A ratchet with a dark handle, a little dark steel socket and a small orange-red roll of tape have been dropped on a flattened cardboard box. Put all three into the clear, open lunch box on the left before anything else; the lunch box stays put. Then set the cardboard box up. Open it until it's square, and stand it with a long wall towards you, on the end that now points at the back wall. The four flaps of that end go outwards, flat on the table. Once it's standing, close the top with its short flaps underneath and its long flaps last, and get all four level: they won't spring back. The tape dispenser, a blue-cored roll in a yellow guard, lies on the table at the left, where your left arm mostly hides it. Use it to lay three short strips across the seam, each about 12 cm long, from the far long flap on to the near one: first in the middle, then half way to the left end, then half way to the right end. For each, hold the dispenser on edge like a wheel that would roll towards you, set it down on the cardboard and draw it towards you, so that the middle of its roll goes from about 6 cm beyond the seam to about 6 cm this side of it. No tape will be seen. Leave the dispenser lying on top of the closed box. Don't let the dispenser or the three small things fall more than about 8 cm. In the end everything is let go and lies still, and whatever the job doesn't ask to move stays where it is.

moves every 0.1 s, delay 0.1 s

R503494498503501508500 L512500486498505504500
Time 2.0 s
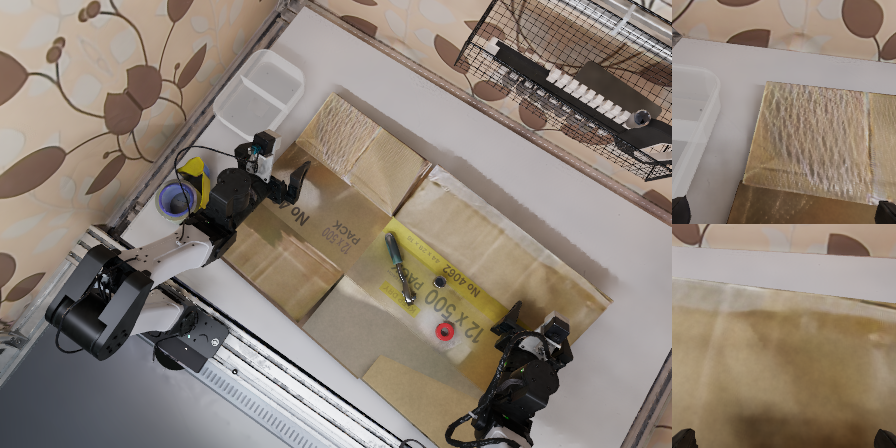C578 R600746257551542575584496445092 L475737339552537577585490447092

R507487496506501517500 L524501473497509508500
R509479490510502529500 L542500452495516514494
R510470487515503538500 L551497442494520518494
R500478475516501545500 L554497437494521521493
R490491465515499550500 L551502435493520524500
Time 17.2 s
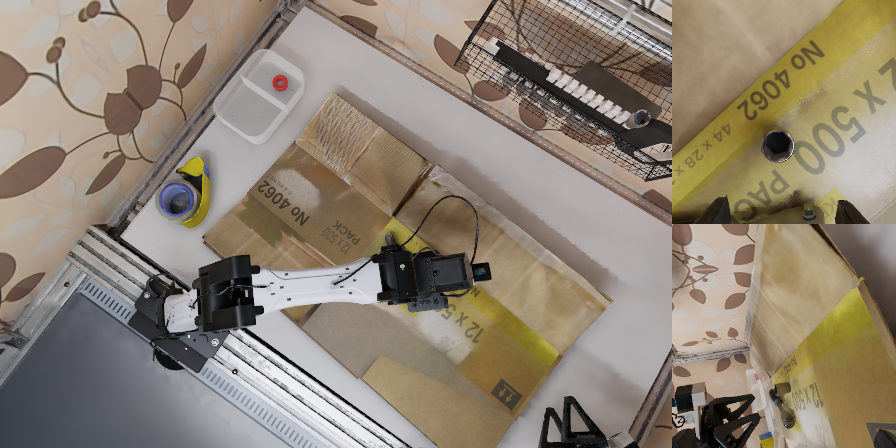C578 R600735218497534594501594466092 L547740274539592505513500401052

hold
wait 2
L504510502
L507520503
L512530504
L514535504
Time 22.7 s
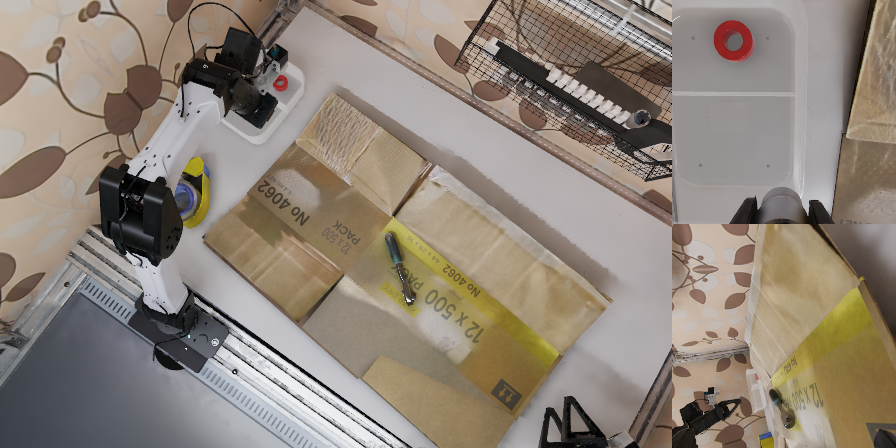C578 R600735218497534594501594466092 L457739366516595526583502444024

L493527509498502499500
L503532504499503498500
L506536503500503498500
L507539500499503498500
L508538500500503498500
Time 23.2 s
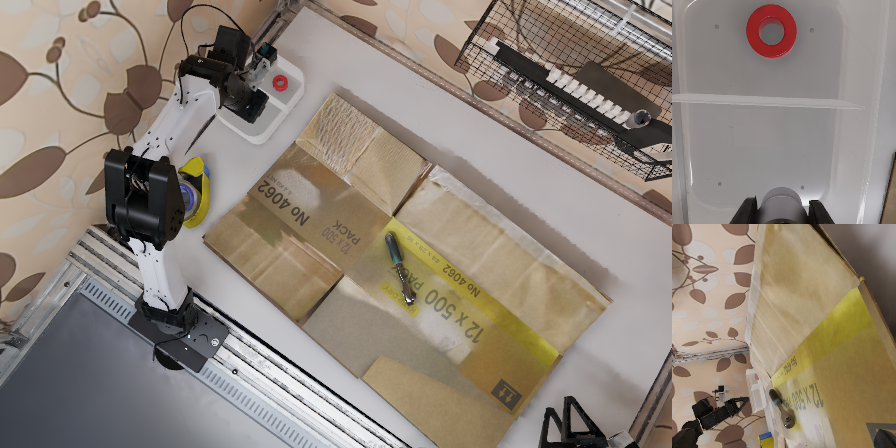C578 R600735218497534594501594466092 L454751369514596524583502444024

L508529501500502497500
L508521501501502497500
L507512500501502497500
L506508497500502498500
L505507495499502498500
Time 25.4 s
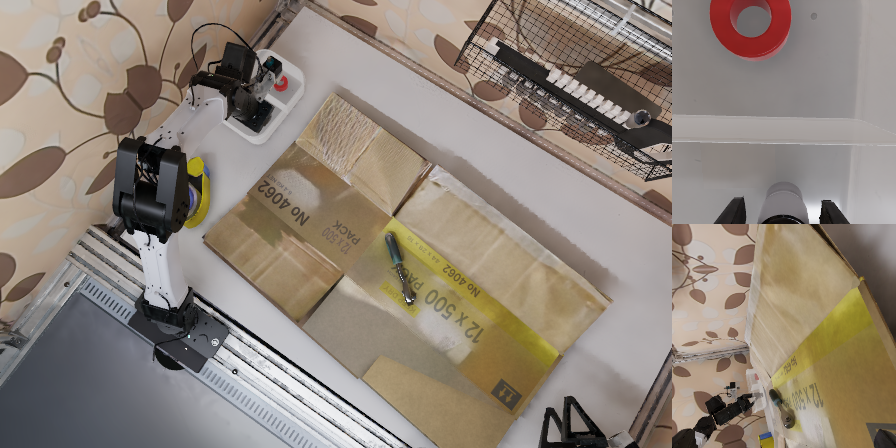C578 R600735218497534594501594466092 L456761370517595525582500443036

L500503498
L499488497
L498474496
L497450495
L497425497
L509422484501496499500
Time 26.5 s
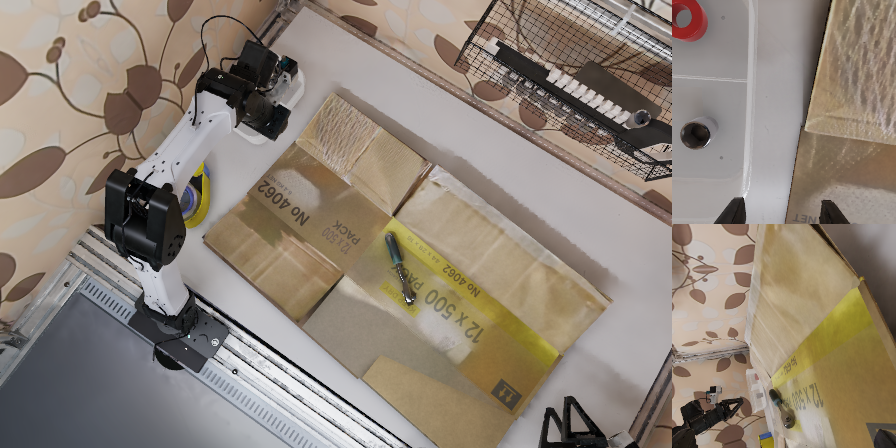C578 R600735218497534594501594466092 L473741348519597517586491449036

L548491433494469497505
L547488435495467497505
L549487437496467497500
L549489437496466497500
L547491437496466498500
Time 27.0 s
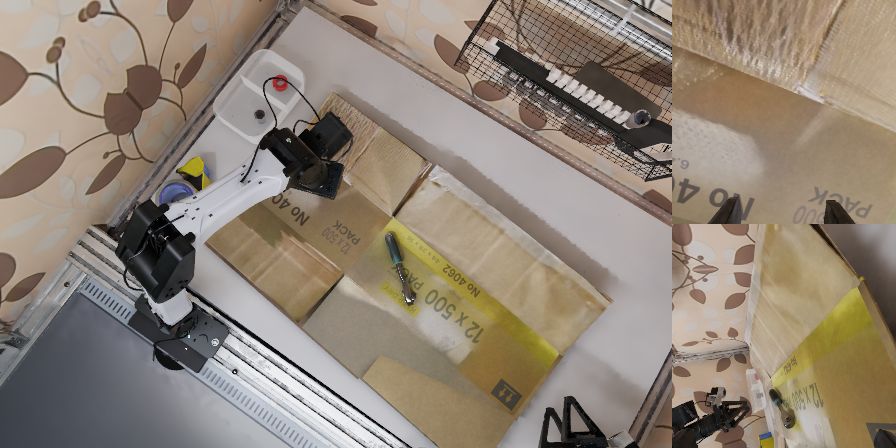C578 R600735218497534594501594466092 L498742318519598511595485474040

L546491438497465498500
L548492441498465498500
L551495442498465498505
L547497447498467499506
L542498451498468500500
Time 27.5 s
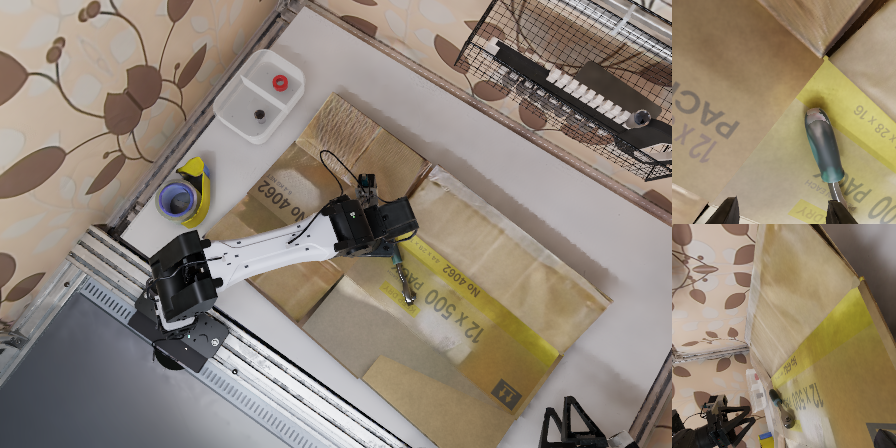C578 R600735218497534594501594466092 L522741288520598509598480502045

L529496466499472500500
L518496478500476501500
L504496493502482502500
L497495504503487503500
L493495508503491503500
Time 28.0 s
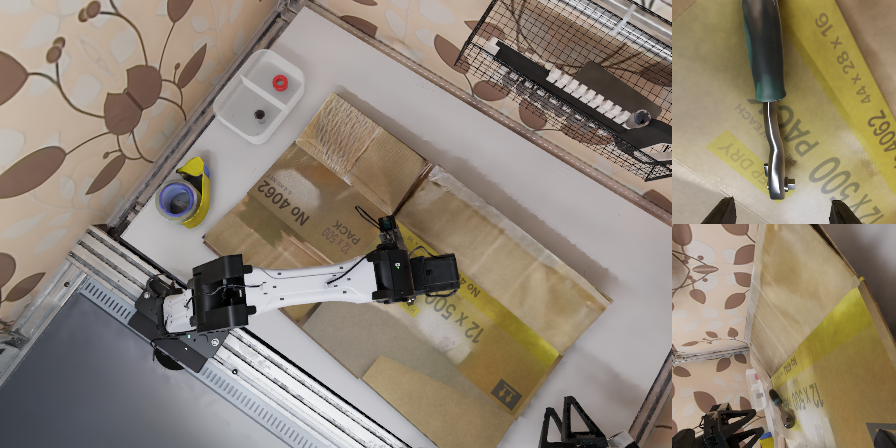C578 R600735218497534594501594466092 L533742275519598510595479523046

L494495509503493502500
L495495509504495502500
L495495509504496502500
L496496507503497502500
L497498505502498501500
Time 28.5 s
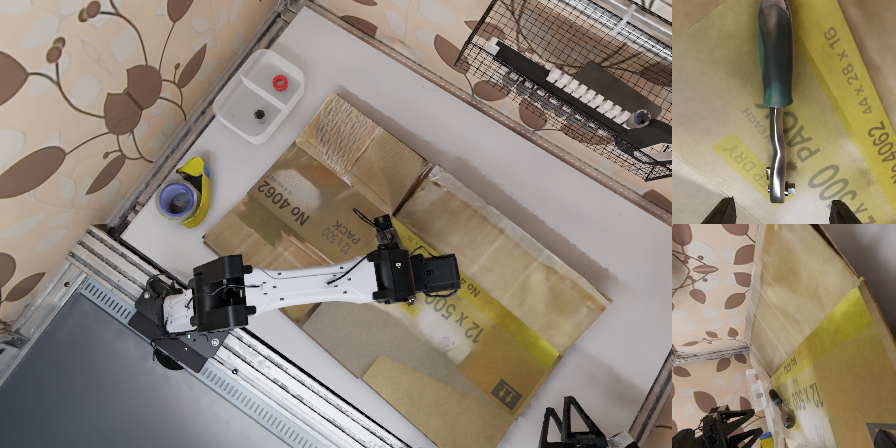C578 R600735218497534594501594466092 L532741276518598512594480527046

L497500503
L498501502
hold
hold
hold
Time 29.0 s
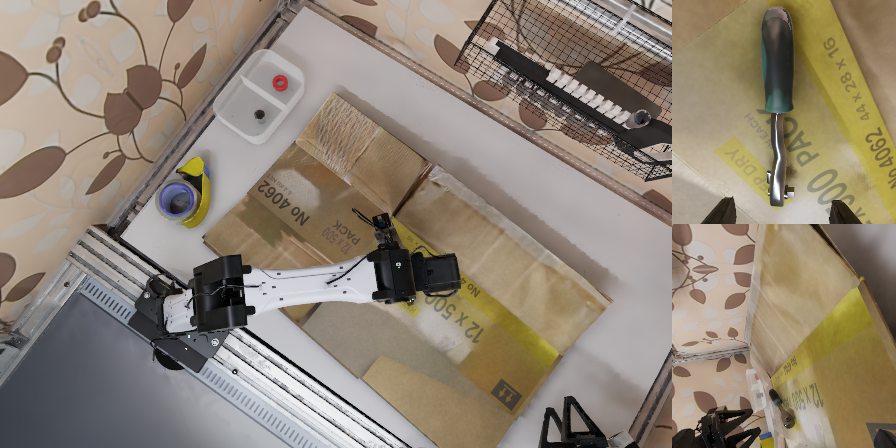C578 R600735218497534594501594466092 L531741277517598514594480528046

L502510502498500507500
L504520504497500514500
L505531505496500518500
L500538505495500520500
L491535502496500515500
L490529501497501509500
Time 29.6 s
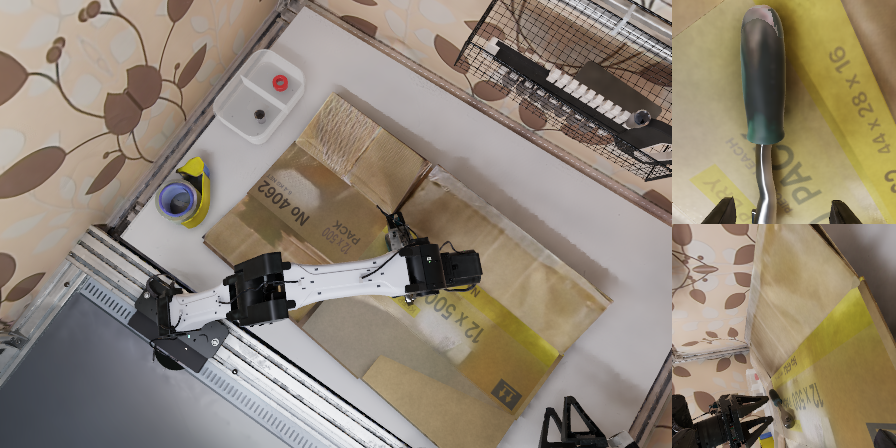C578 R600735218497534594501594466092 L535753280500599512595497530046

L490518499498501504495
L496512499498501501495
L501506499498501499493
L502502499
L501502499498502499482
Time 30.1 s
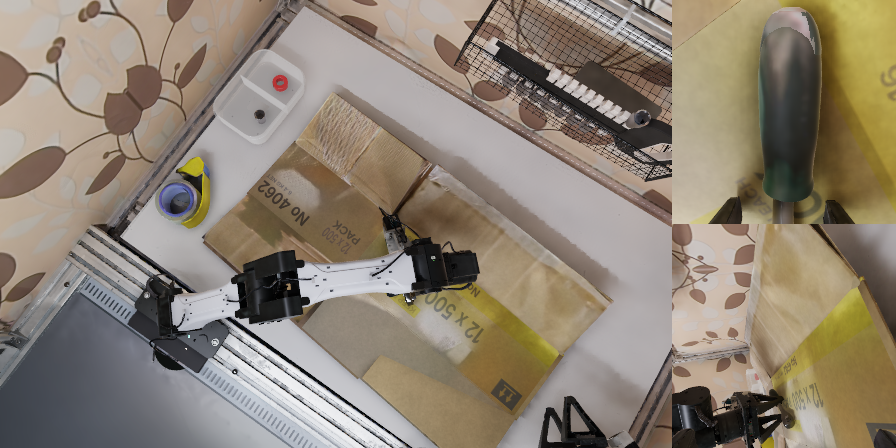C578 R600735218497534594501594466092 L533758280496599511595501530038

L500502499498502500482
L499501498498502500482
L499501498498501500486
L499501498498501500488
L500500498498501500491
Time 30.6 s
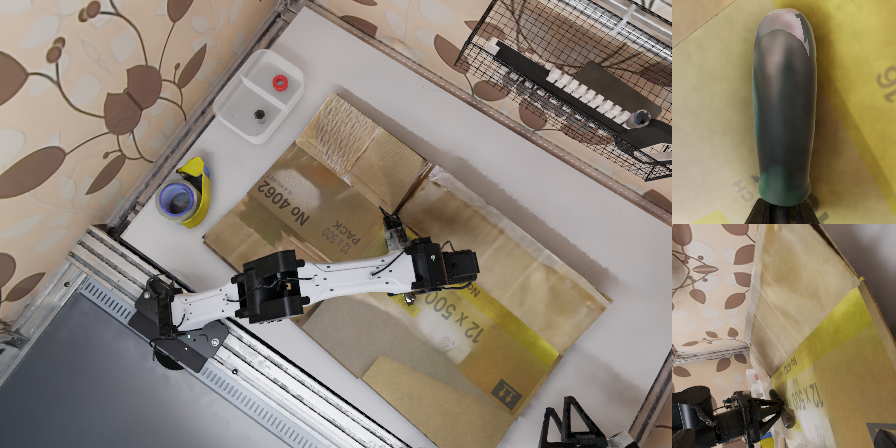C578 R600735218497534594501594466092 L533758280496599511596501529011

L500500498499501500495
L500500499499501500495
L499500499499501500495
hold
hold
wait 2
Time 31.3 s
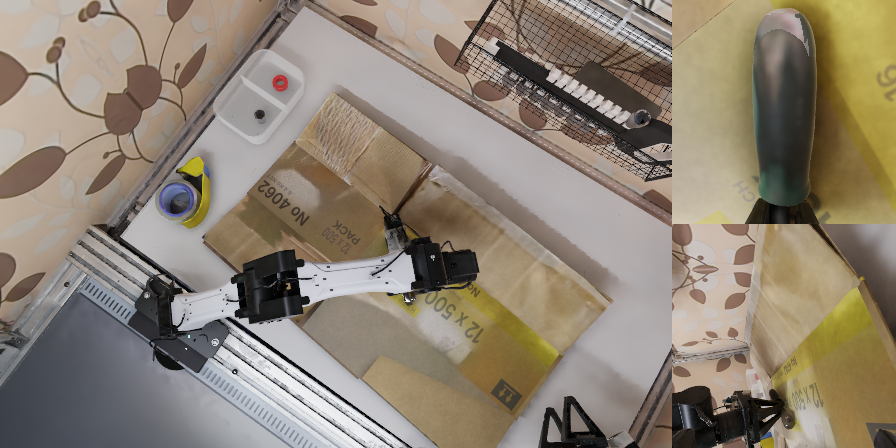C578 R600735218497534594501594466092 L533758280496599511596501528011

hold
L498483502502501494490
L496466504504503489490
L491441510507505481490
L491418516511506474490
L488418534512510473490
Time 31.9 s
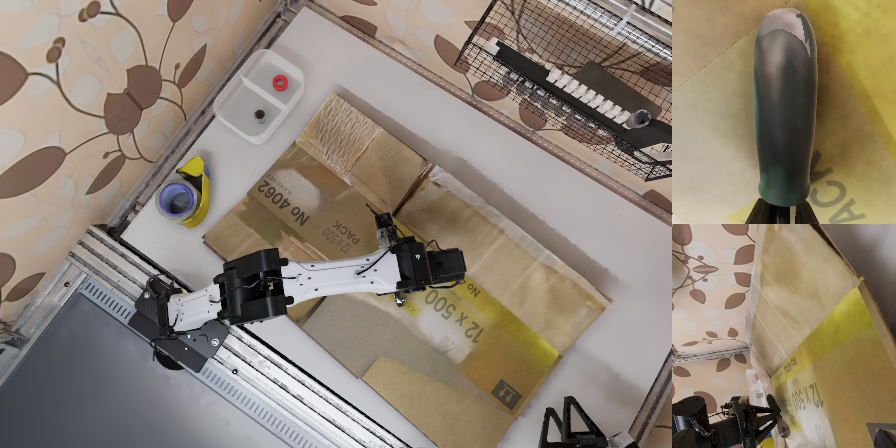C578 R600735218497534594501594466092 L526751280504599510597494524011

L484429550513513477490
L474458566512515486490
L464481572512517493490
L460489572512520496490
L461485571513522495490
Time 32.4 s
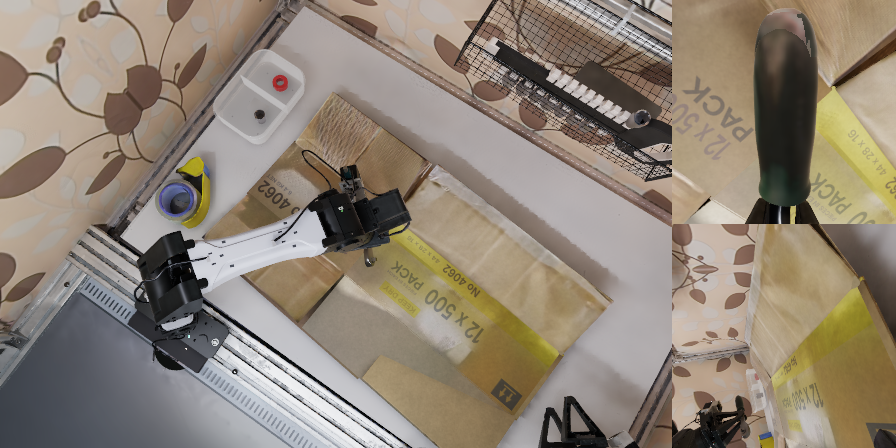C578 R600735218497534594501594466092 L509738303519597515597480511011

L465477572515524493490
L466475573517525493490
L464477573519525495490
L463479574520525496490
L462480575521525497490
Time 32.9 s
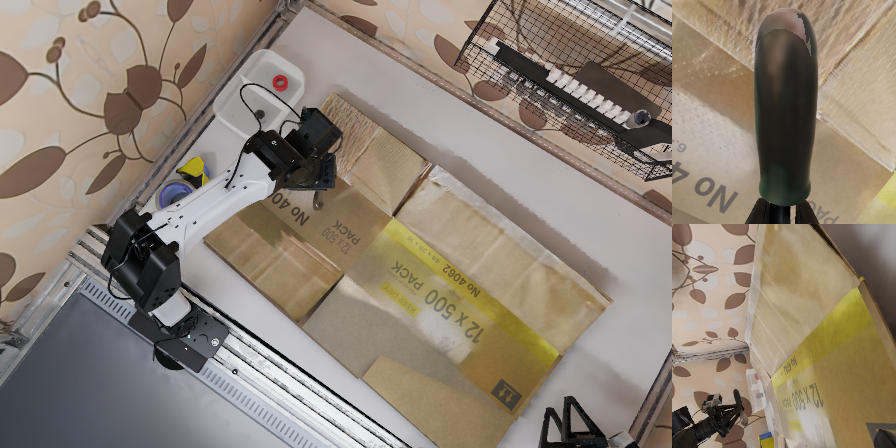C578 R600735218497534594501594466092 L487738331524595519597478489011

L463480577522525498490
L464481579523525500490
L465482582524525502490
L465481585525525503490
L464480586526524504490
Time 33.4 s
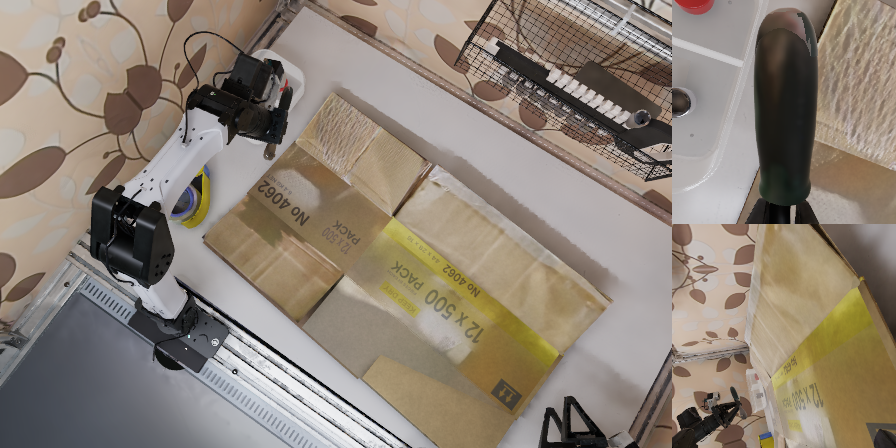C578 R600735218497534594501594466092 L465738357528592527592483464011

L468484578526522505490
L473488569525520505490
L487499548520515504490
L497506536516511501490
L505510526513507499490
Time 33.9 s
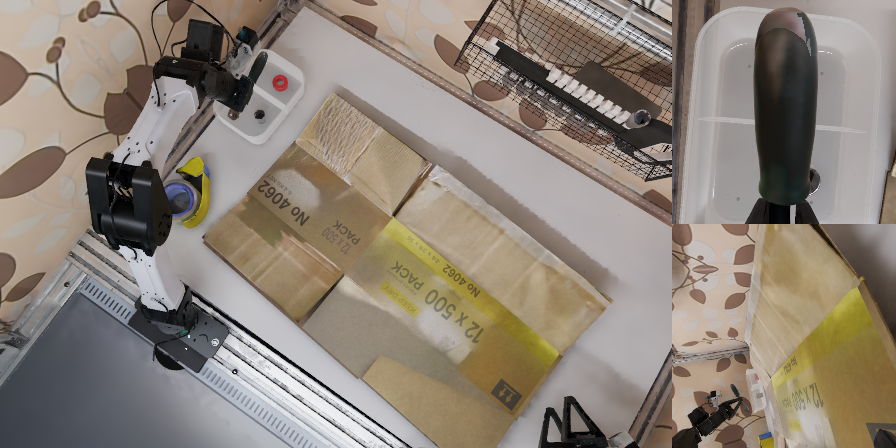C578 R600735218497534594501594466092 L451742376528589536584496446011

L506516519511504498490
L506513517510502498490
L505507518510501498490
L506495522510501498490
L506488523510500498490
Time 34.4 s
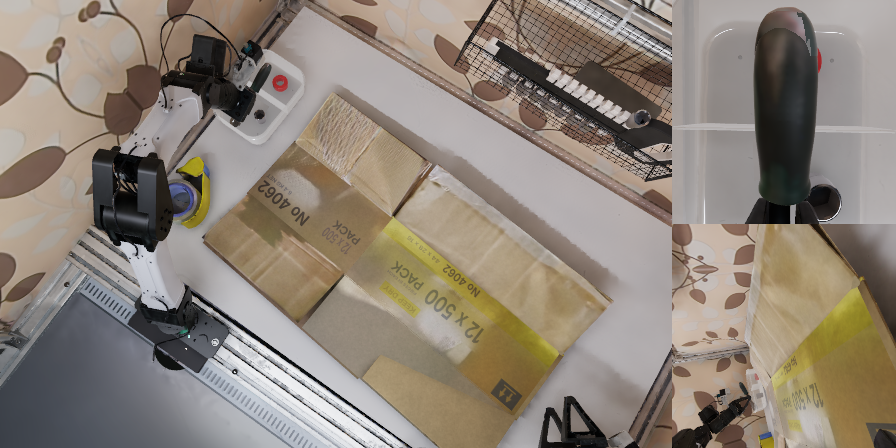C578 R600735218497534594501594466092 L451752375529589536582497443011

L506486521510500498490
L506486520509500498490
L505487519509500498490
L505487518508500498490
L505488516507500498490
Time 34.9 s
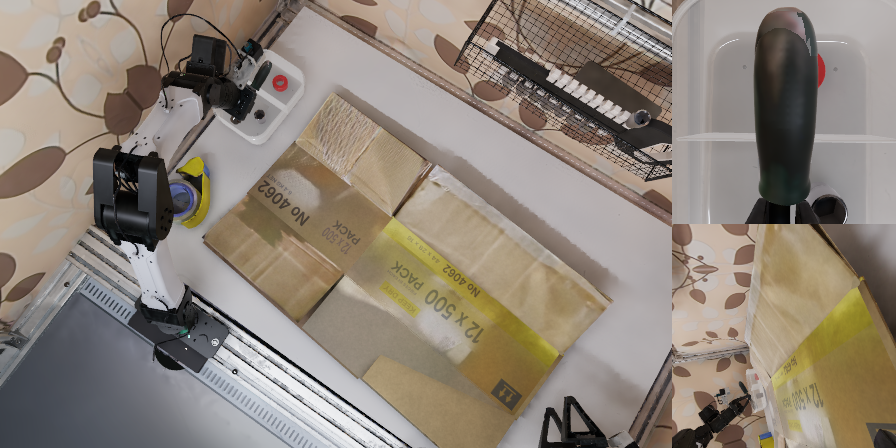C578 R600735218497534594501594466092 L452751377530587539582498442011

L504490513505500499490
L503492510504500499490
L503494506
L502497502
hold
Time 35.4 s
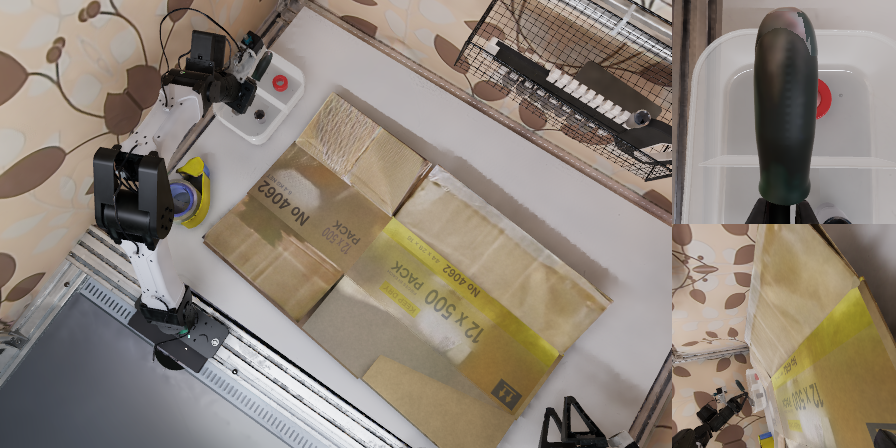C578 R600735218497534594501594466092 L452749380530585543582500442011

hold
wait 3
L498507496
L496514493
L494520490
L493524486
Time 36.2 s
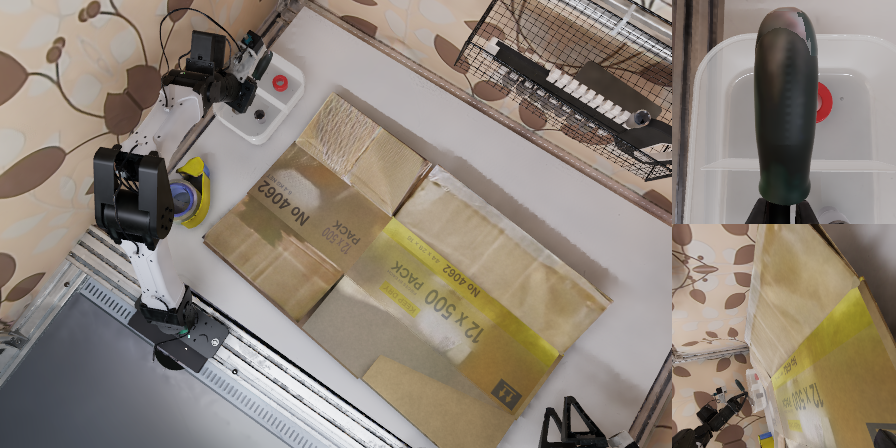C578 R600735218497534594501594466092 L452751380531585543582500442011

L493519489
L493511494
L494504498
L495502498
L496502497
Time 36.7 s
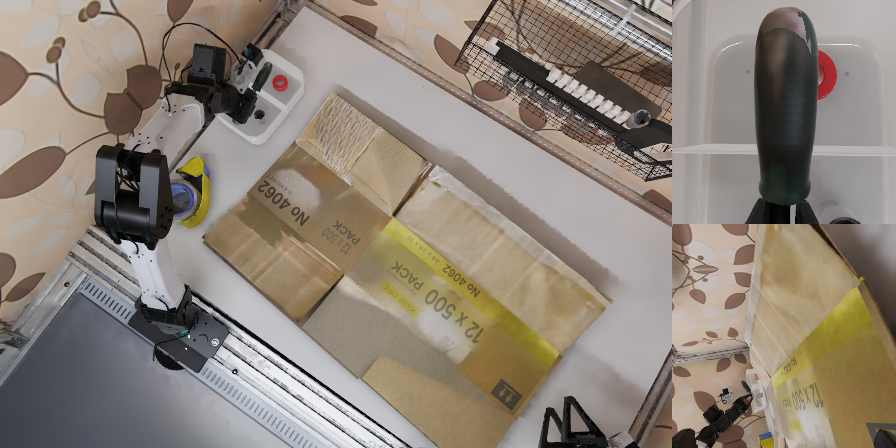C578 R600735218497534594501594466092 L451755378531585543582499442011

L496502495
L496502495
L496503495
L496501496
L498498498
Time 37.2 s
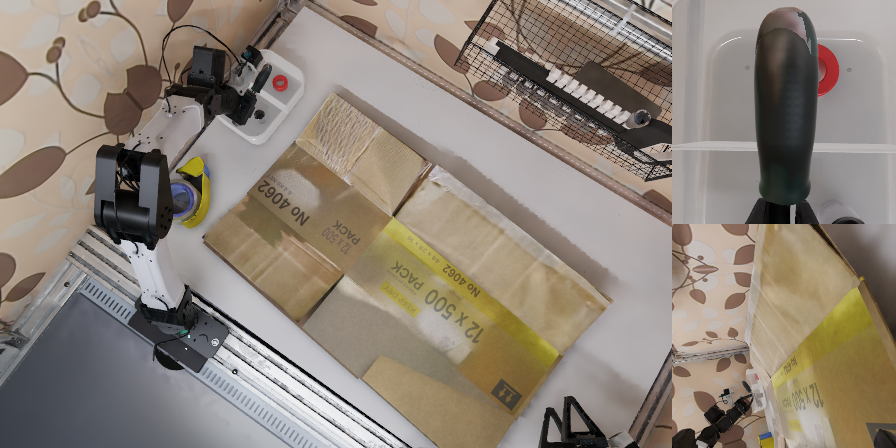C578 R600735218497534594501594466092 L451757377531585542582499442011

L499496499
L499496499
L499496499
L500496500
L500496501
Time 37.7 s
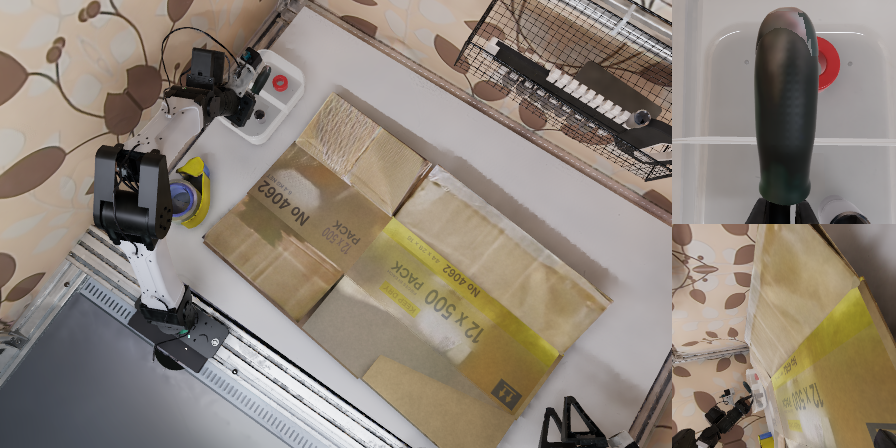C578 R600735218497534594501594466092 L450757377531585542581499442011

L500497501
hold
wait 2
L499499500500499500514
L499499500500499500513
L500499500500500500511
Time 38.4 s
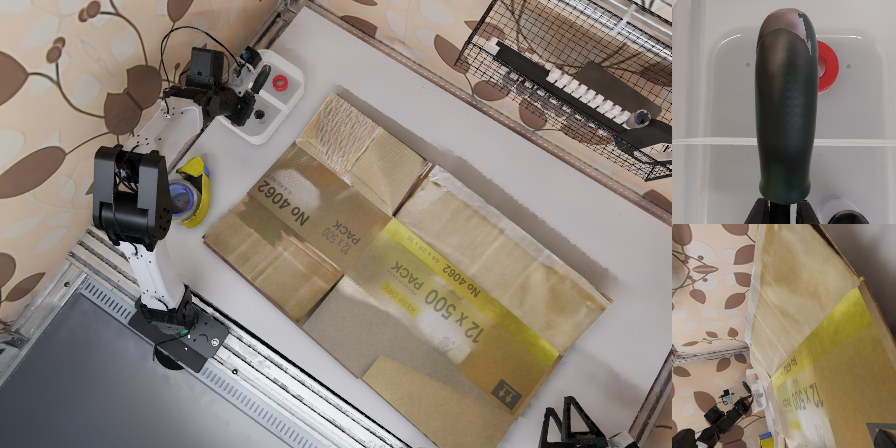C578 R600735218497534594501594466092 L450756377531585543581500442023

L500502500
L499506499
L499506499
L498492496
L496478494
L493455490
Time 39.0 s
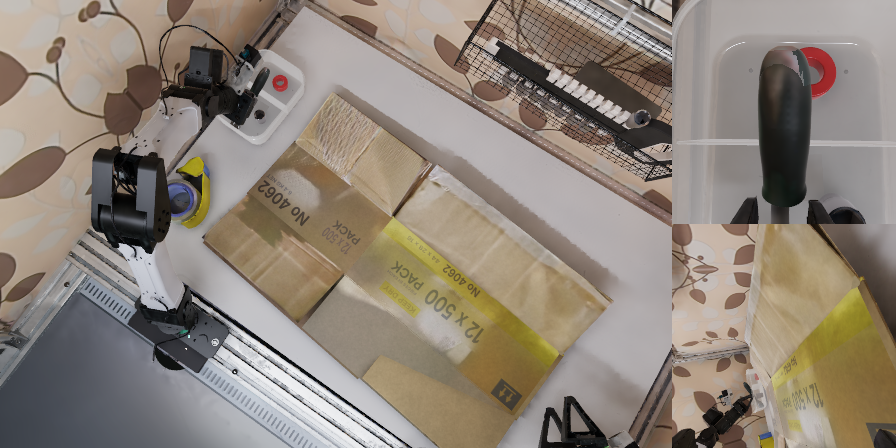C578 R600735218497534594501594466092 L450754376531585543582500442023

L491433488
L497445472497504503495
L503470454492508506495
R500507500 L513514429484514511489
R501514499 L519545414479518515492
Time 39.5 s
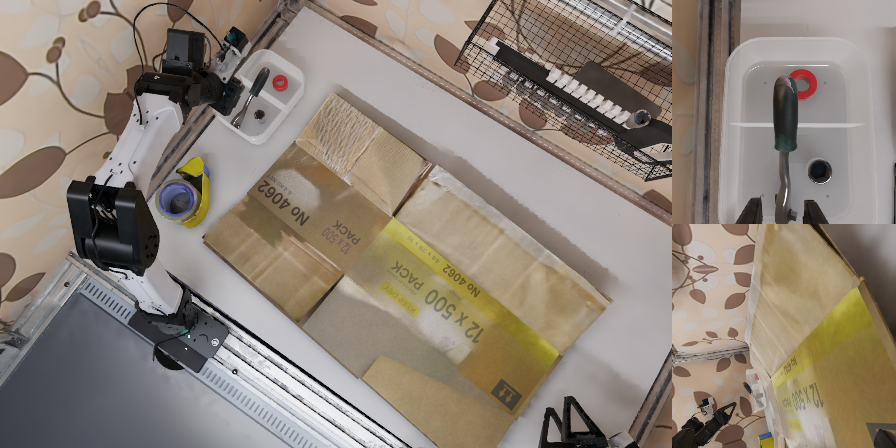C578 R600735218497534594501594466092 L449733369530584544580503440015

R501522498 L521557410477520517492
R502529497 L518551417480519517500
R502526497 L510534439487515514493
R503521498 L505524453491511512500
R502513499 L500514472495507508500
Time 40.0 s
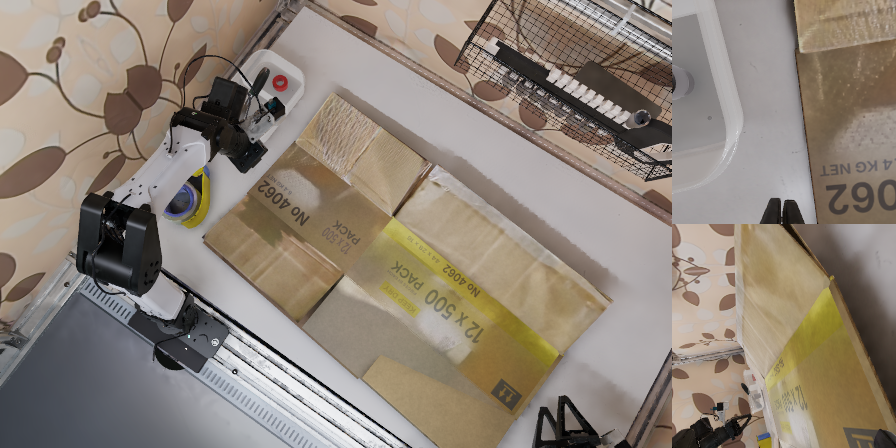C578 R600742218497534594499594466092 L457750341522596517564499423000

R501508500 L497509483496504506500
R500506500 L496506489497502504500
R500505500 L496505490497502503500
R499505500 L497505490497502503500
R499505500 L497505490497502503500
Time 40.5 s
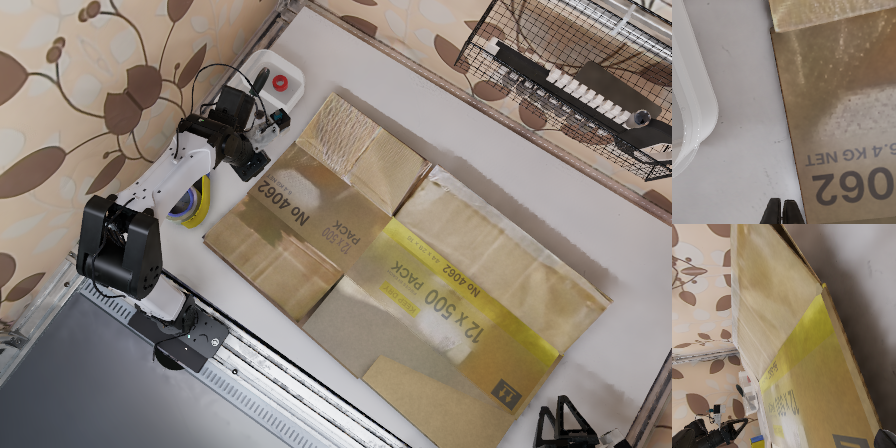C578 R601744218498534594502594466092 L457751339520597516562500421000

R498504499 L497504490497501503500
R499503499 L498503492498501502500
L500501495
hold
hold
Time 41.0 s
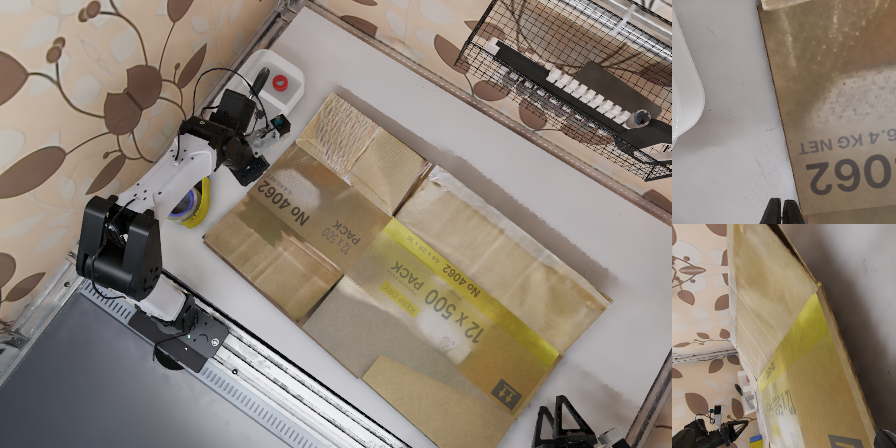C578 R601745217497534594502594466092 L457752337518597514561500421000

hold
hold
R498508502 L499512502
R496516503 L497523503
R496519505 L498531504
R500517506 L499535506
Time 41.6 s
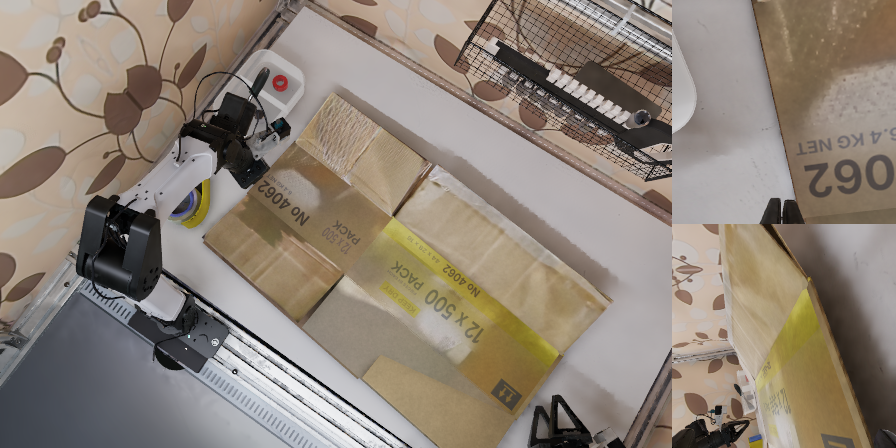C578 R599749217497534594499594466092 L456756335518597513560500420000

R500509514 L500532507
R498504521 L500528507
R495499527 L501521508
R500493528500501496500 L501519508
R502478521502502495500 L501516505
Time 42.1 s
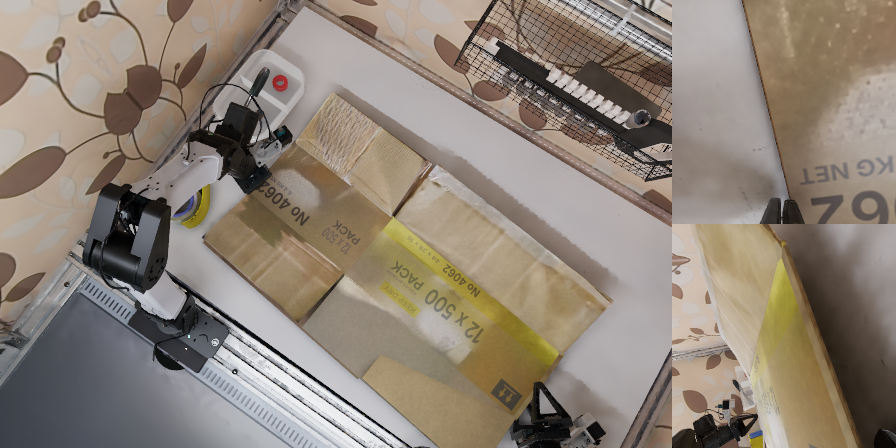C578 R593753224494535593498593465092 L457764336518597514560500420000

R500464515504503497500 L500514503
R503455520507502499500 L500512501
R506455527509499500500 L500511501
R513459540510497503500 L500510500
R519459548512496504500 L501510499
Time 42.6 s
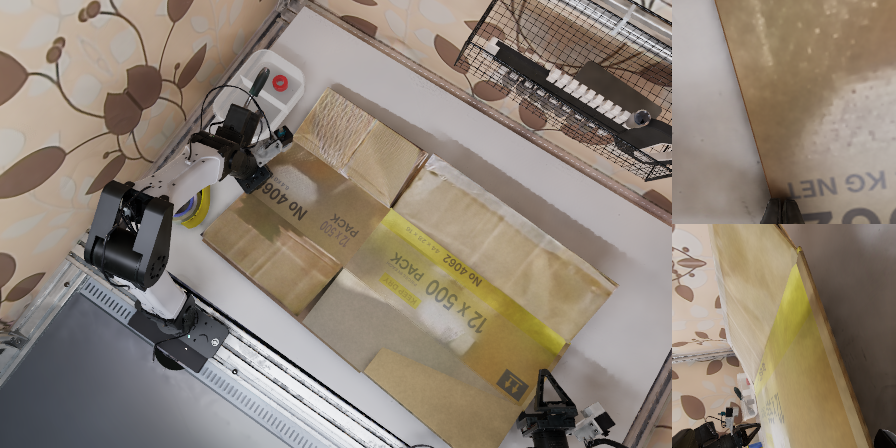C578 R595743231499533594504594467092 L457765337518597516560501420000

R520455556514495505500 L502510498
R520454557514494505500 L502511497497499500500
R513452552514494504500 L503511495496499499500
R508450548514494502500 L504512493496499499500
R496450535513495502500 L505512492495499499500
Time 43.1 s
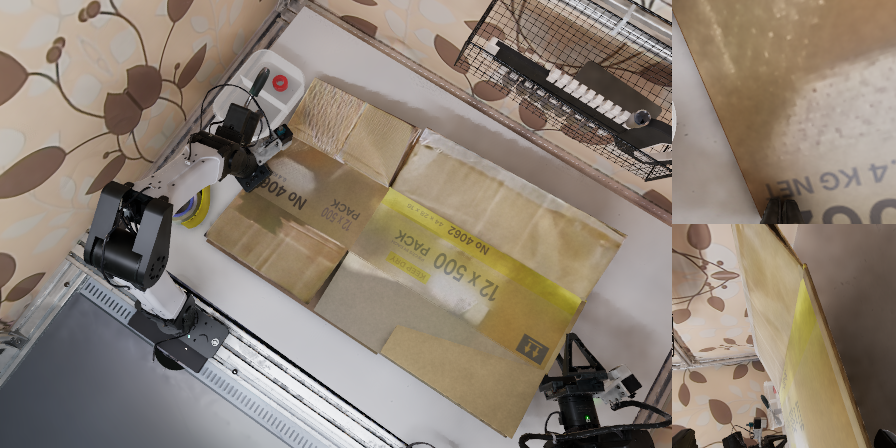C578 R604732249495522597501597478092 L456764338517597518561504421000

R486450525512495502500 L505512491495499499500
R477451517510495502500 L506513491495500499500
R469448514510494501500 L506513490495500499500
R462446516510491501500 L517507493493499494500
R457450518510489503500 L527502496492497489500
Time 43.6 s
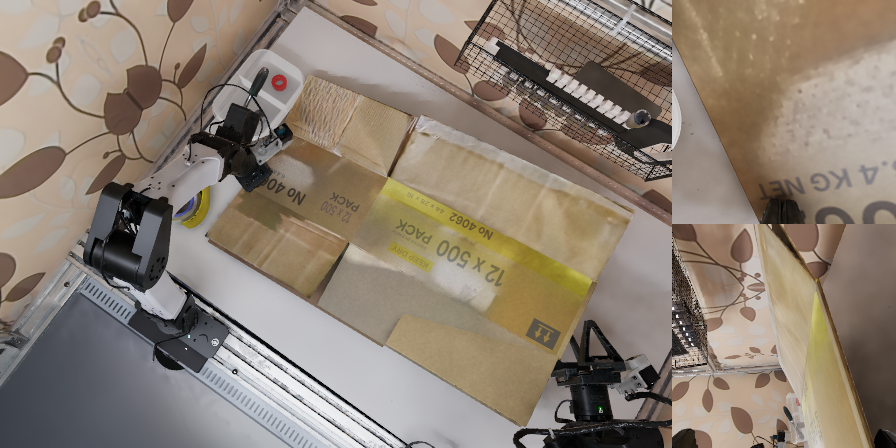C578 R605718253501513599504599487092 L456764338516597519561505421000

R452457521508488505500 L530500494491497484500
R447460524507487507500 L531499492491497480500
R444461525507487507500 L529498488490497477500
R443461524508488506500 L532498487490498474500
R449462521508490504500 L535499485489499471500
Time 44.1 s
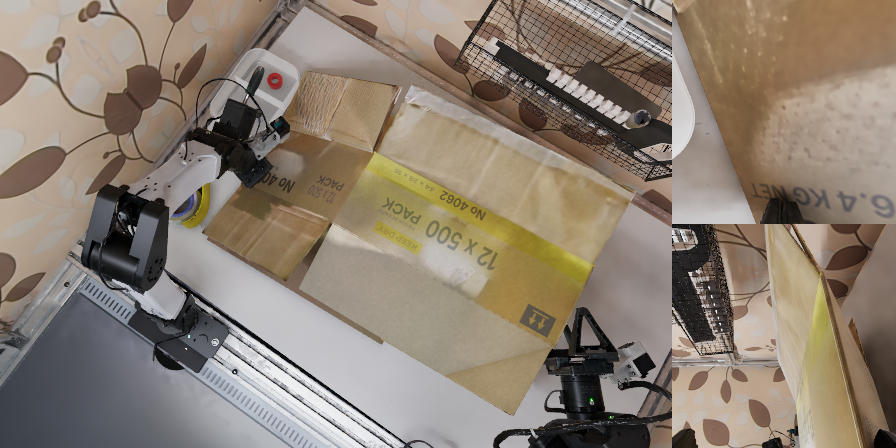C578 R593708260495508600501600492092 L456761340522596520568500426000

R456461518509494502500 L537499483489500470500
R460463517508496501500 L539497482489501468500
R461463518507497500500 L541495481488502467500
R462465518506497500500 L542493480488503465500
R463468519505497501500 L544491479488504464500
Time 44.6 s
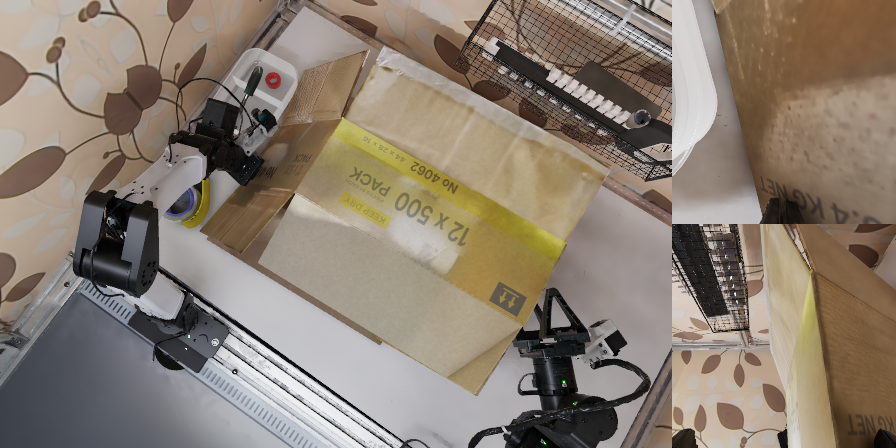C578 R579700267491504600500600496092 L455759341533592521573489433000

R465471519504498501500 L545488479488505463500
R466473518504498501500 L545486478488506462500
R468475517504499501500 L545484478488506462500
R469476515504499501500 L545481478489506461500
R471478515504499502500 L545479478490508463500
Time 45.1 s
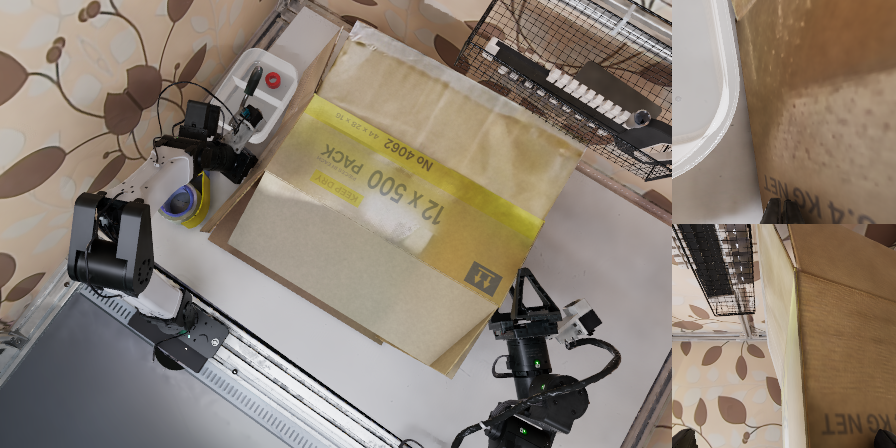C578 R568696274490504599501600496092 L455758341548585522574474438000

R473479514504499502500 L542477479490509467500
R476481514505500501500 L533476484492508474500
R478482514505500501500 L525477489494506479500
R482484510505499501500 L514478497496504485500
R487487505504498502500 L508477504498503488500
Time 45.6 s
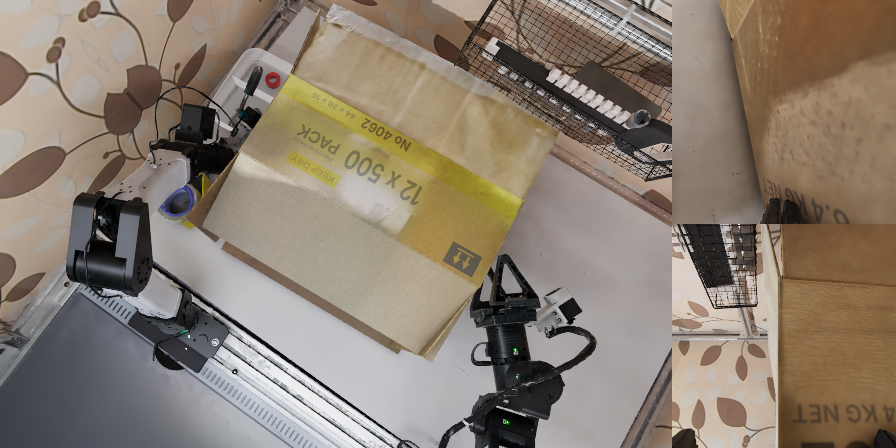C578 R561695278492504600501600496092 L460755337564575516566457438000

R496495498504497502500 L502458509499503490500
R504502494504497502500 L495440513500503490500
R507518493504498502500 L496420511501502491500
R508526494505499501500 L496411505500502493500
R503524497508499500500 L500417495497502495500
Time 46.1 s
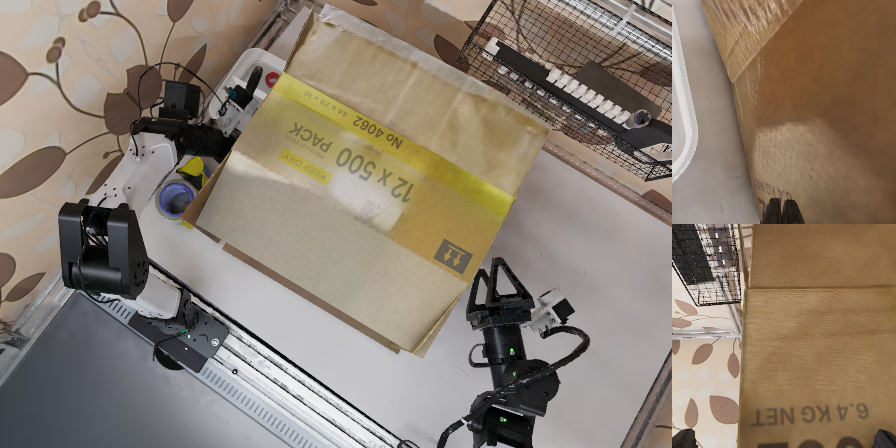C578 R562706276489510599498599490092 L459734343568571517562456436000

R500516500511499499500 L501426491495502495500
R500497502513500497500 L499450488493501496500
R501483502515500497500 L499467489493500496500
R501471502515501497500 L499483491494500497500
R501471502513501497500 L499490495496500497500
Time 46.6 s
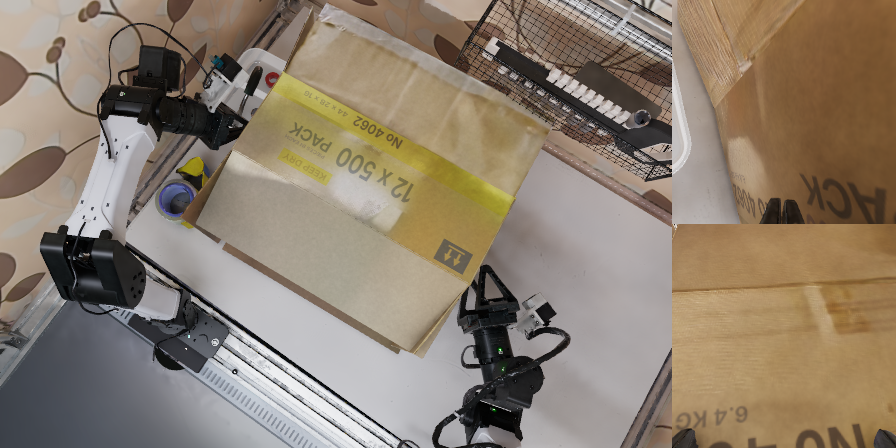C578 R562718276487510599498599490092 L459714341569571514561454436000

R502475501511501498500 L499491499498500496500
R501478501509501499500 L500492502500500496500
R501479501509501499500 L500491505501500496500
R502481501508501499500 L500491506502500496500
R501482501507501499500 L500492505502500496500
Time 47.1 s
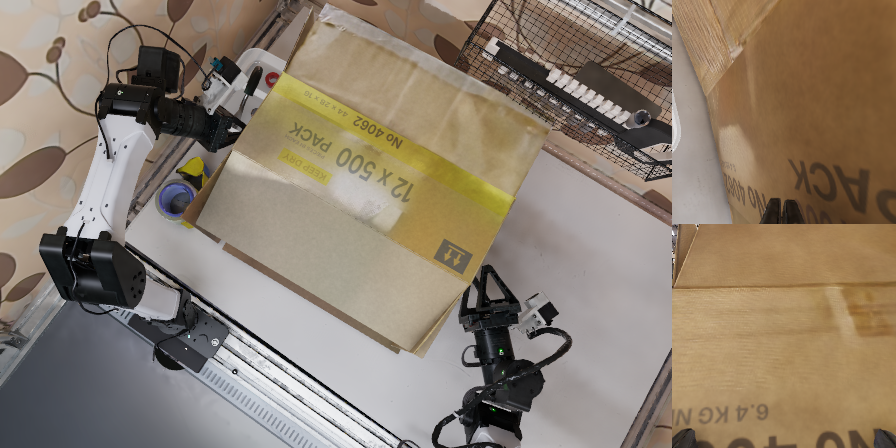C578 R562715276488505599499600495092 L459713340570571513561452437000

R501487501505501499500 L501497503
R501490500504501500500 L501500502
R501493500 L501501502
R501496500 L500501502
L500502502
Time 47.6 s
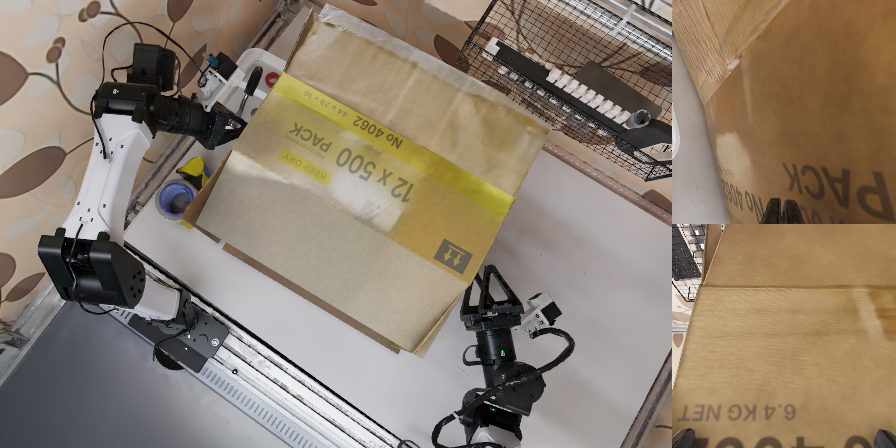C578 R562712276488500599499600500092 L459712341572569513559450436000

L500502502
L500502502
L500502501
hold
hold
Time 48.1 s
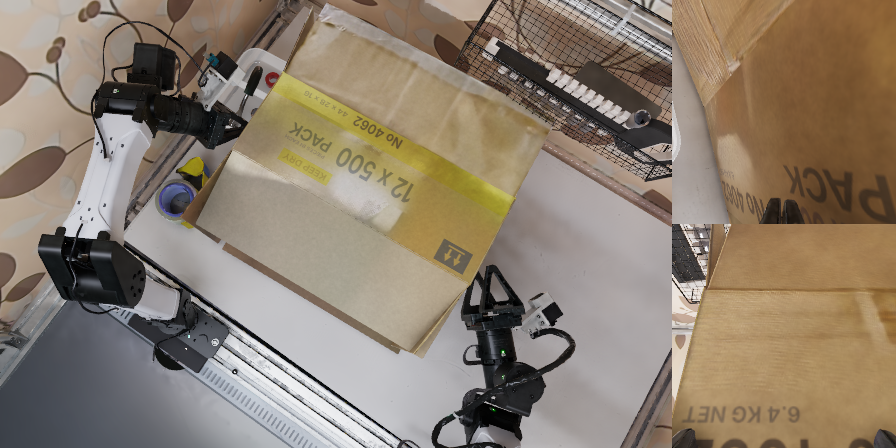C578 R562712276489500599499600500092 L459712341572568514559451436000

hold
R501500510 L508501503
R503501520 L516501506499498501500
R501500526 L522500505
R497498528 L526500503499498500500
R485495519501495499500 L523497495497500498500
